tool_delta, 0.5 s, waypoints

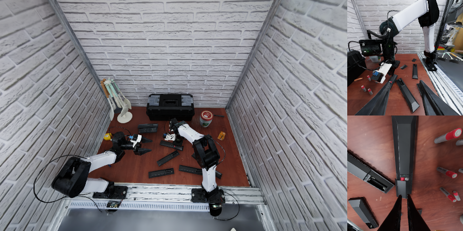R 28 872 436, -5 100 3, 27 -2 96, 11. L -153 725 350, 100 4 0, 0 -1 -100, 60. Camera 932, 0 77 64, 100 1 0

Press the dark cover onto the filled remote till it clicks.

R495496511503498501495 L500500500500500500499
